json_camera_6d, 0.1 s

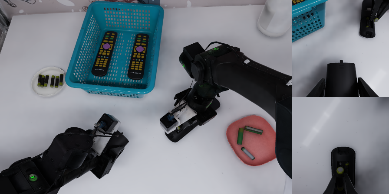R 107 76 720, -26 65 72, -61 -69 40, 9. L -88 124 673, 51 -18 84, 76 56 -34, 50. Camera 724, -3 -47 -88
{"right": {"position": [0.107, 0.076, 0.720], "rotation": [-0.751, 0.331, -0.571, -0.607, -0.686, 0.401], "gripper": 0.009}, "left": {"position": [-0.088, 0.124, 0.673], "rotation": [0.412, -0.808, -0.420, 0.757, 0.561, -0.336], "gripper": 0.050}}

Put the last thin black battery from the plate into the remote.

{"right": {"position": [0.108, 0.077, 0.726], "rotation": [-0.750, 0.333, -0.571, -0.608, -0.687, 0.398], "gripper": 0.000}, "left": {"position": [-0.088, 0.124, 0.673], "rotation": [0.413, -0.808, -0.420, 0.757, 0.561, -0.336], "gripper": 0.047}}
